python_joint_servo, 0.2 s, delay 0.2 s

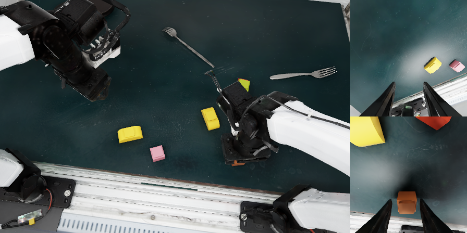R joints 38 74 36 -52 0 25, 141 -192 24, 1 0 -100, 23 -97 0, 51. L joints -30 78 64 -65 0 0, 230 175 134, 16 -9 -98, -49 -87 0, 54. Camera -106 -56 700, 45 5 -89, 12 -99 1
right.servo_j([0.669, 1.294, 0.632, -0.905, 0.006, 0.438])
right.gripper.move(0.051)
left.servo_j([-0.520, 1.365, 1.118, -1.131, -0.007, -0.004])
left.gripper.move(0.054)

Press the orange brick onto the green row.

right.servo_j([0.671, 1.304, 0.608, -0.888, 0.005, 0.446])
right.gripper.move(0.011)
